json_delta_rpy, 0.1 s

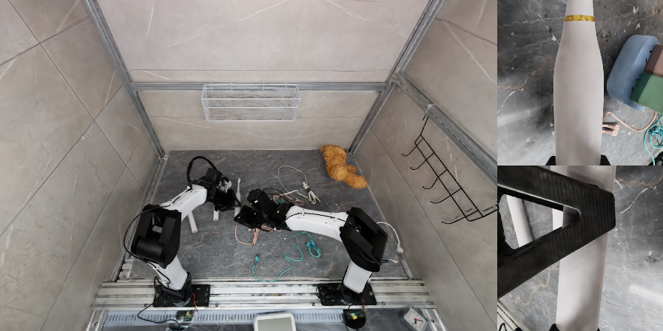R 254 101 100, 23 68 -70, -1 -71 -70, 18. L 326 110 91, 11 -63 -77, 5 -77 63, 24. Camera -121 67 886, 65 -1 -76, -1 -100 1

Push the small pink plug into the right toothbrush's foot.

{"right": {"position": {"x": -0.1, "y": -6.5, "z": 6.5}, "rotation": {"roll": 0.2, "pitch": -0.4, "yaw": 0.0}, "grip": 0.18}, "left": {"position": {"x": 10.9, "y": 0.7, "z": 2.9}, "rotation": {"roll": 0.6, "pitch": -2.6, "yaw": 0.5}, "grip": 0.00}}
